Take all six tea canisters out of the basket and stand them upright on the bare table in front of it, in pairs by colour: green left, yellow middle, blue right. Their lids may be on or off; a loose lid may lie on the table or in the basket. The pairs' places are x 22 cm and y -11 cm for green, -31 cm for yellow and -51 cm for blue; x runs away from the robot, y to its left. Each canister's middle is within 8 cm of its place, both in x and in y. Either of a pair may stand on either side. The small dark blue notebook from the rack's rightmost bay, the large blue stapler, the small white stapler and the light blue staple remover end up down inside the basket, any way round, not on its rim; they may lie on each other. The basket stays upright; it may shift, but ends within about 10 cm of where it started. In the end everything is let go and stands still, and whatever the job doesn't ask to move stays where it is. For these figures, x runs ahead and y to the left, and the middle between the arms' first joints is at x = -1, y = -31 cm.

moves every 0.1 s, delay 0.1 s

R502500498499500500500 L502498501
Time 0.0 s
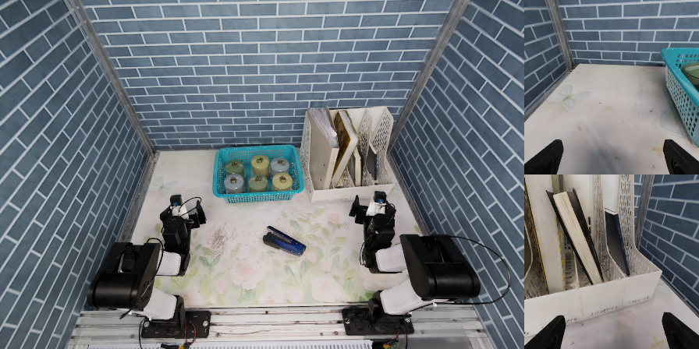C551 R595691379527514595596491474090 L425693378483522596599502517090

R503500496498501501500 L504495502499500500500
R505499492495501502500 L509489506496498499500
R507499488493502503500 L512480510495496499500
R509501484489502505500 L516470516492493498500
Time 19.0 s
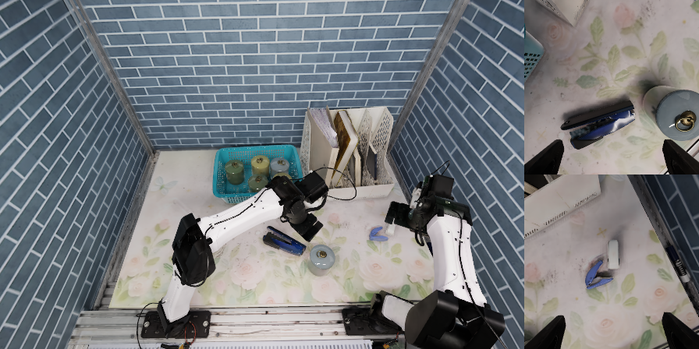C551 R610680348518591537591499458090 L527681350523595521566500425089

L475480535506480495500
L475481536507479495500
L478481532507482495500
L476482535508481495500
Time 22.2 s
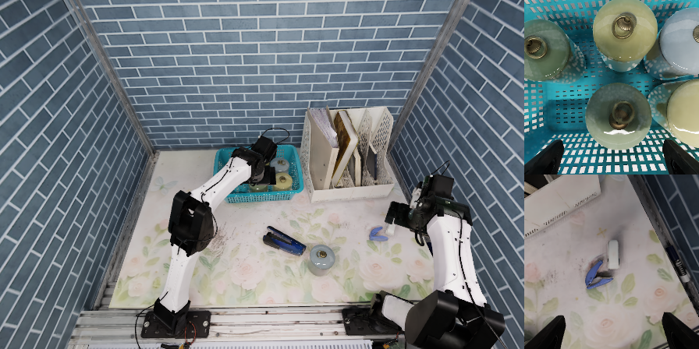C551 R610680348518591537591499458090 L490689401498590544600502500089

L498494506503498499500
L498496503
L498499501
hold
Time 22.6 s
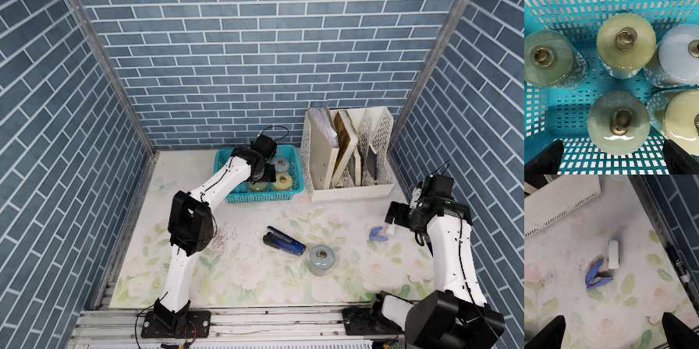C551 R610680348518591537591499458090 L490687403498588548600501502089

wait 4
L501501500
L501502502498500500500
L504507506495500500500
L506511510493500500500
L506523507490501500500
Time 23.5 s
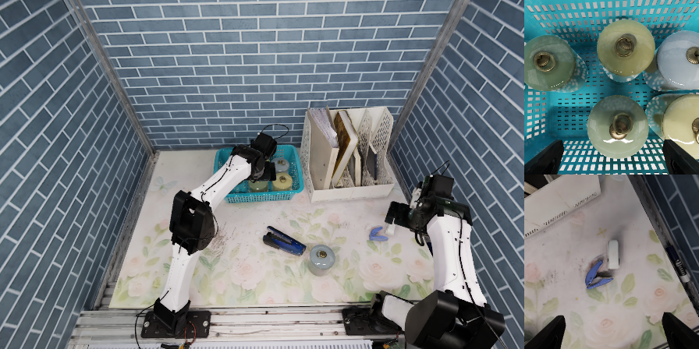C551 R610680348518591537591499458090 L491687406498588548600501503089

L503532499487501501500
L501535493488501501500
L502530493491502500500
L503522493494502499500
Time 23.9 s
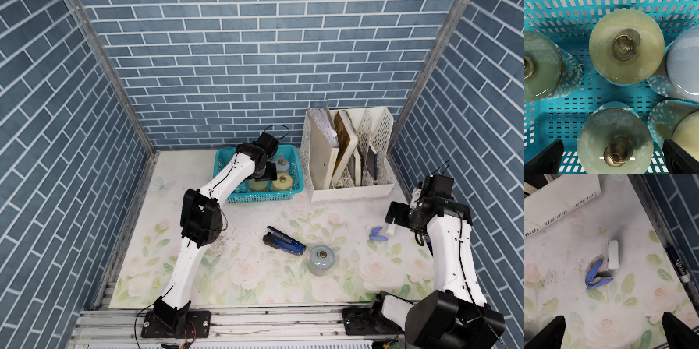C551 R610680348518591537591499458090 L491693409497591542600502503089

L503520495496501499500
L504518497
L504516498
L504514498
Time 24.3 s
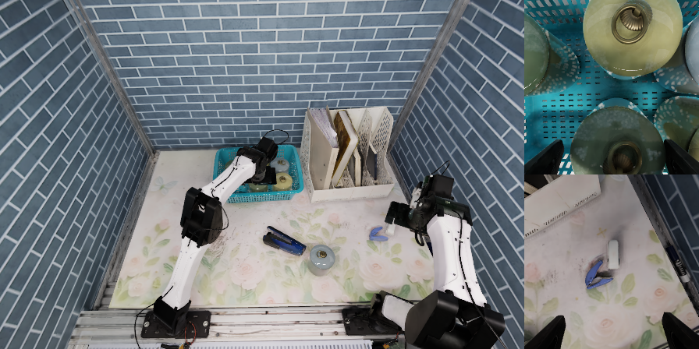C551 R610680348518591537591499458090 L491700407496592538600503503089

L504510499
L504509499
L504508499
L504508498
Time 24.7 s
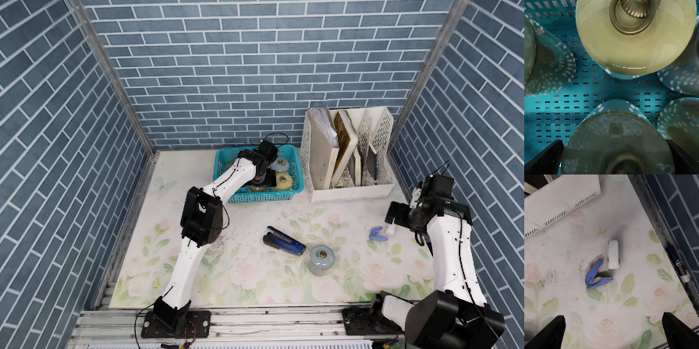C551 R610680348518591537591499458090 L491703407496592538600503503089

L503505498
L504502498
L503501497
L503501497
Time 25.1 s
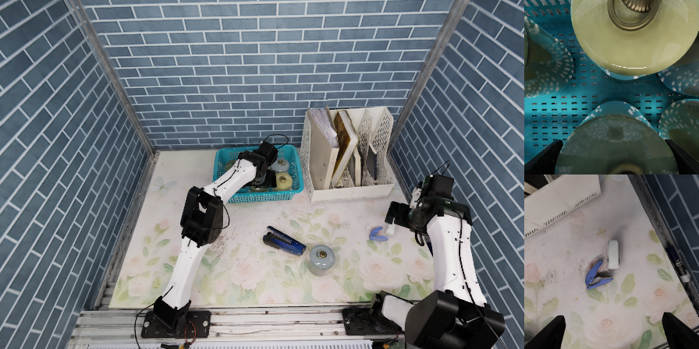C551 R610680348518591537591499458090 L491704407496592539600503503089

L503501496
L503500497
L502500497
L501500498
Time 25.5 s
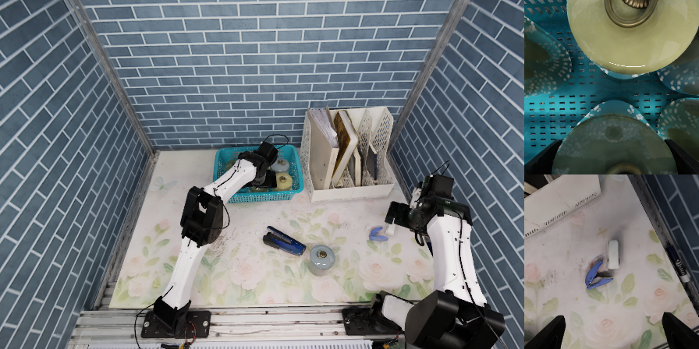C551 R610680348518591537591499458090 L491705407497592538600502503089

L501500498
hold
hold
L500499499500501500477
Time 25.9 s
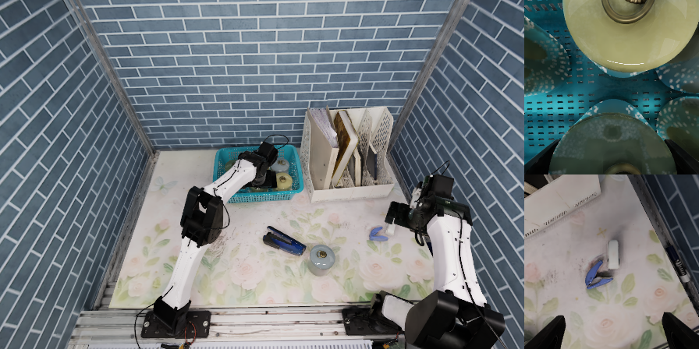C551 R610680348518591537591499458090 L492705407498593538600501502089

L500499499500500500477
L500499499500500500486
L500499499500500500486
L500499500500500500486
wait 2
L500494500
L500490499
L501479499501501500490
L503468498502501500490
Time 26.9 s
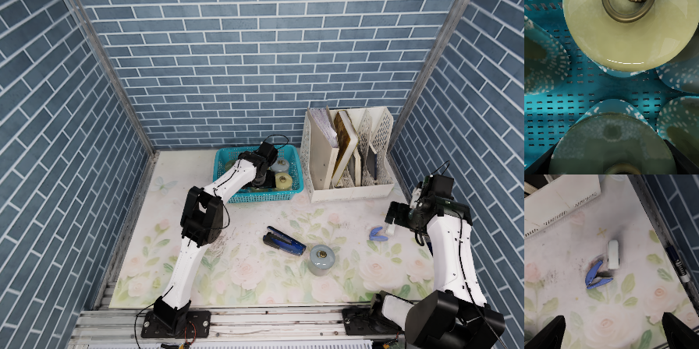C551 R610680348518591537591499458090 L492705406498593537600502502080

L503451501506501500490
L503438504509501499490
L502431502511501499490
L499425499513500500490
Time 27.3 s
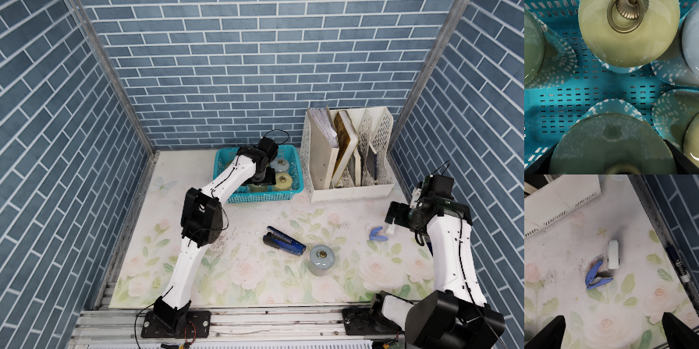C551 R610680348518591537591499458090 L492697405498593536600502502080

L492424492512500500490
L487422486512500500490
L482423480511500500490
L479427476511500500490
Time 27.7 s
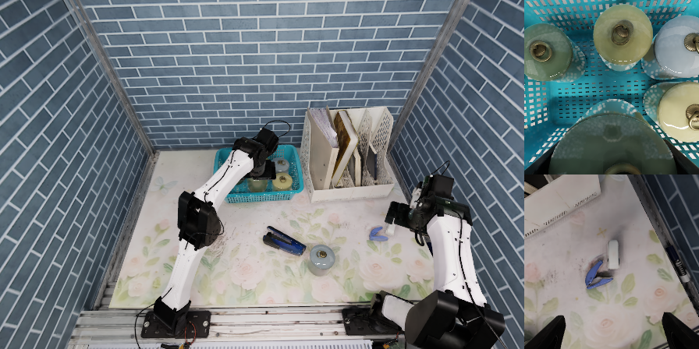C551 R610680348518591537591499458090 L491682401498592540600502501080

L475445472509502500490
L472464468506503501490
L476476476505503501490
L481481482507505499490
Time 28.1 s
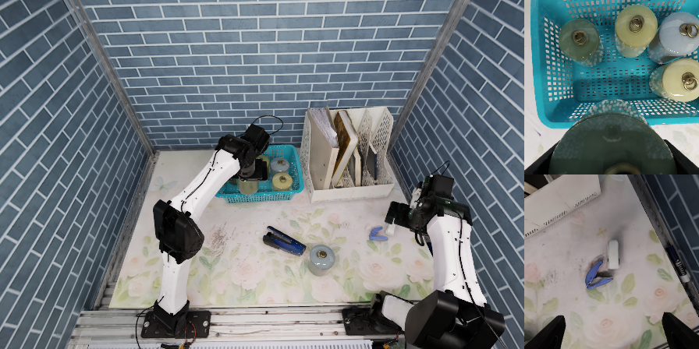C551 R610680348518591537591499458090 L482670389497592540600503500080

L483485484508507497490
L479487478507508497490
L487482489508506496490
L490484492509507495490
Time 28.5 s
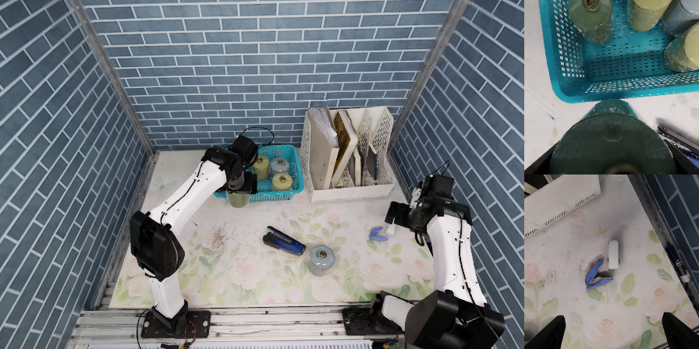C551 R610680348518591537591499458090 L474672377498593537600505495080

L491492492509508495490
L485501483507510497490
L489495490507508497490
L492495494508508496490
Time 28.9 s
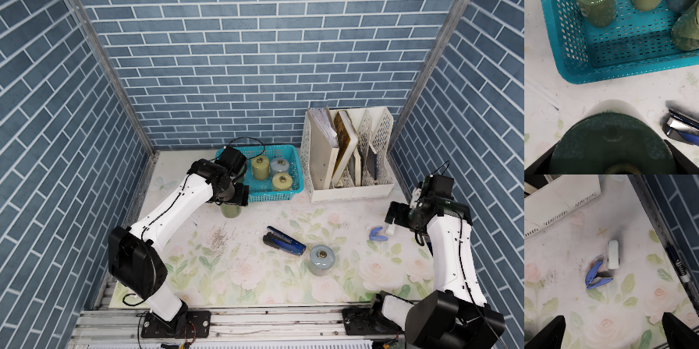C551 R610680348518591537591499458090 L468675368501594535599504488080

L493500496509509496490
L489510489507510496490
L492504495507508497490
L495504499508509496490
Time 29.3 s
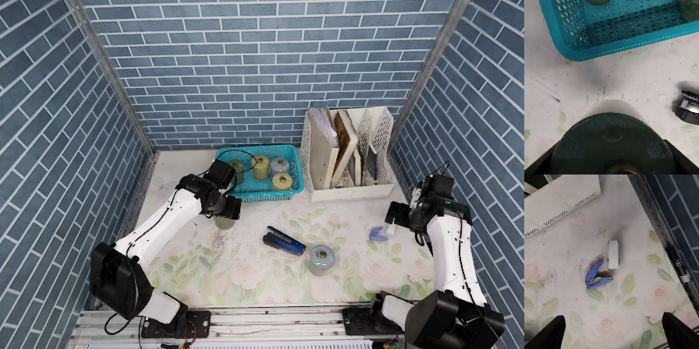C551 R610680348518591537591499458090 L463681360504594533598503482080

L497508502508510496490
L494517497507510496490
L497509501507508497490
L499510504508508497490
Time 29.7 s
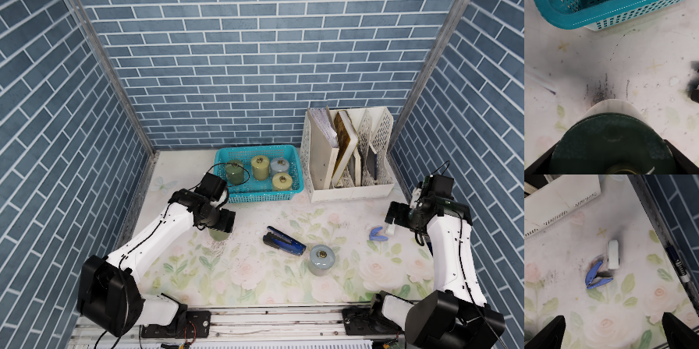C551 R610680348518591537591499458090 L458689354506595531597502475080

L502512508509509496490
L500517507509508496490
L501509510508507497490
L505504515509506497490
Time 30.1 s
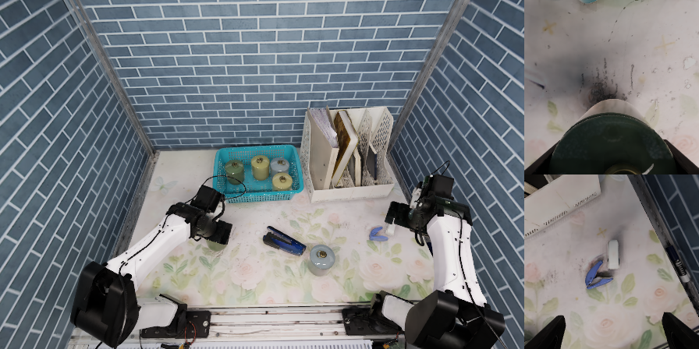C551 R610680348518591537591499458090 L456699349508595529595501470080

L508501519510505496490
L507504518509505496490
L506502516508504497490
L506500517508503497490
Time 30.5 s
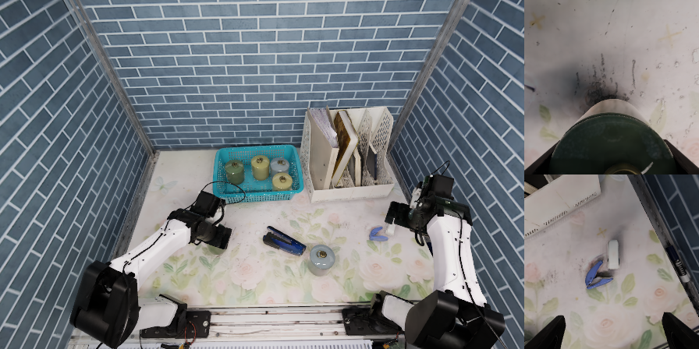C551 R610680348518591537591499458090 L455703349510595529594501466080

L507499518508502497490
L506500517507502497490
L506500516506501497490
L506501516506501498490
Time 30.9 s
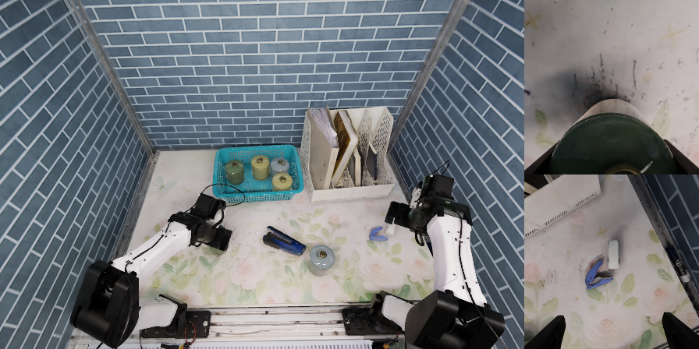C551 R610680348518591537591499458090 L455705349511594531594501465080

L505503515505501498490
L505504513504501498490
L504504511503501499490
L503504508
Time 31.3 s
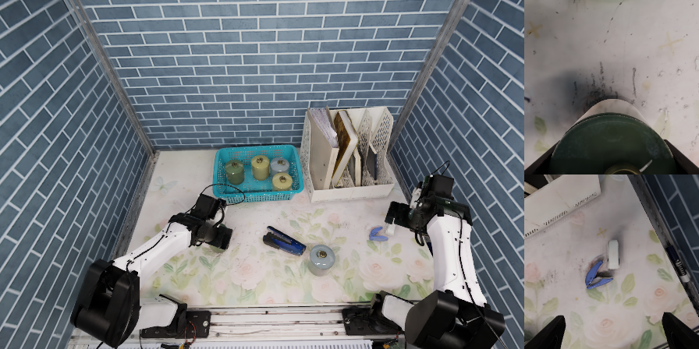C551 R610680348518591537591499458090 L456706351512593534594501465080

L502503507
L502503506
L502503506
L502503506
L502503505
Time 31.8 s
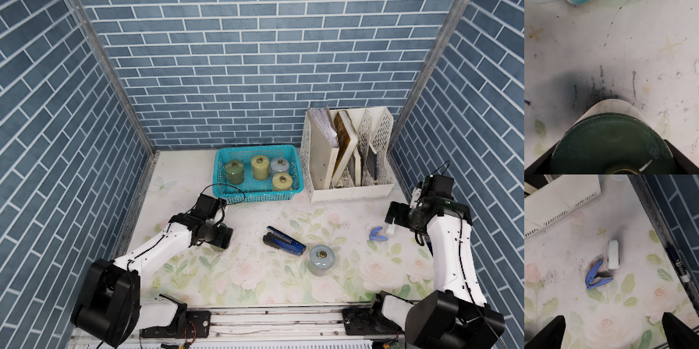C551 R610680348518591537591499458090 L456706352512593535594501465080

L501503504
L501503503
L501503503
L501503502
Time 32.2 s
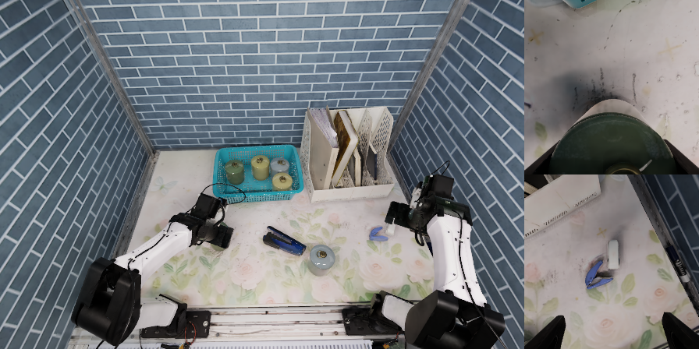C551 R610680348518591537591499458090 L457706353512592536594501465080

L500503501
L500503500
L500503499
L500503499
L500503499499500500514
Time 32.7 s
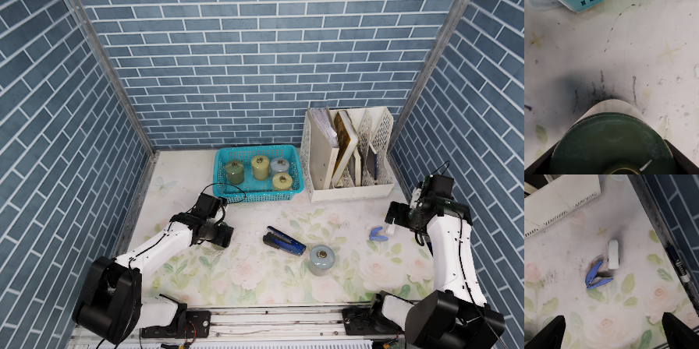C551 R610680348518591537591499458090 L457706354513592537593501464080

L500503499499500500510
L500503499499500500508
hold
L500498500
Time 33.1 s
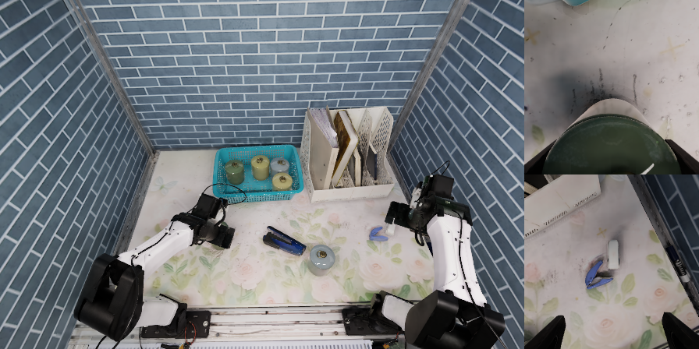C551 R610680348518591537591499458090 L457707353512593535593501464089

L500498500
L500498500
L500498500
L499493499
L499488498
L498475495
L497464493
L497447492
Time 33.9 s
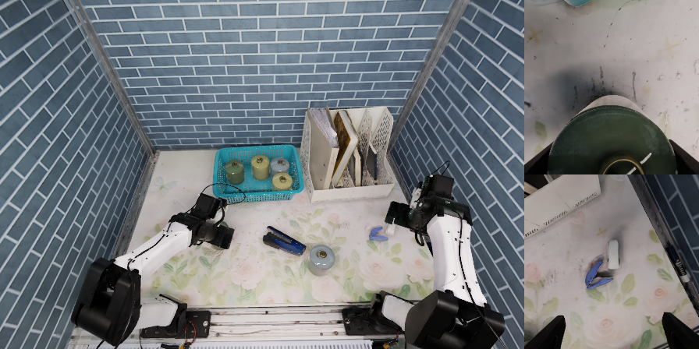C551 R610680348518591537591499458090 L456705352513593536593501464089

L496436489
L497444504500497500500
L499456520500493500500
L501478533499491500500
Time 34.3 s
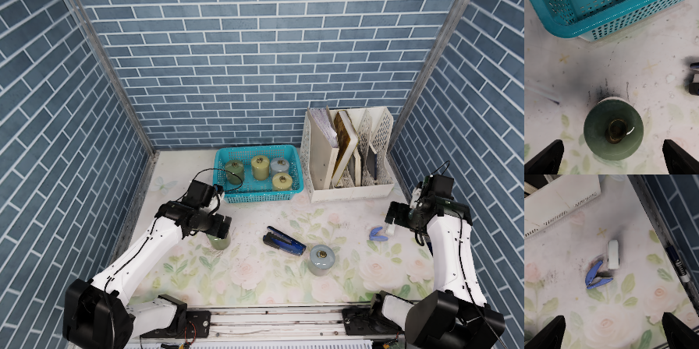C551 R610680348518591537591499458090 L457687354514590541594501465089

L503492539499489500500
L503497541501488500500
L502495532503490500500
L502492538506490499500
